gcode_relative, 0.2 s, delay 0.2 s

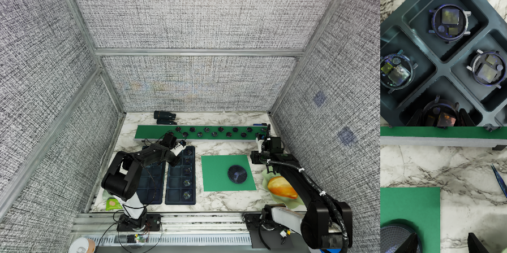R 297 -304 114, 55 0 -84, 0 -100 0, 52. L 325 146 28, 29 -28 -92, -69 -72 0, 36. Camera -131 69 885, 64 -1 -77, -1 -100 1

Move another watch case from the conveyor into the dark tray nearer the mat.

T1 G91 G1 X0.0 Y0.0 Z0.0 A0.0 B0.0 C0.0 S52.0
T2 G91 G1 X0.1 Y-0.4 Z-0.4 A0.0 B0.0 C0.0 S25.3
